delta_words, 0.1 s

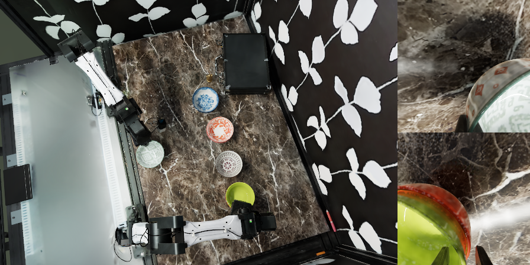R 149 1058 1, 3 97 26, -24 26 -94, 23. L -227 1085 273, 14 95 -29, 42 -32 -85, 5. Camera 1132, 0 96 28, 100 0 0

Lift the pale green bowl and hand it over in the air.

R left 5 up 26 near 6 tipaway 0 open 1 L up 10 near 1 tipaway 0 close 5
